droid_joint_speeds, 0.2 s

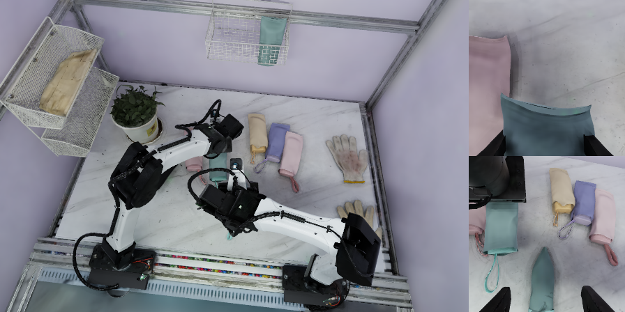R joints 70 87 67 -49 47 54, 226 -42 181, 76 -4 -65, 6 -99 13, 61. L joints -38 121 93 -39 -25 -44, 427 60 84, 53 12 -84, 19 -98 -2, 54. Camera -124 -39 991, 48 3 -87, 10 -99 3

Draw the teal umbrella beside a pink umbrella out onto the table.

[0.20, 0.43, 0.17, -0.11, -0.11, 0.39, 0.37, 0.00, 0.00, 0.00, 0.00, 0.00, 0.00, 0.55]
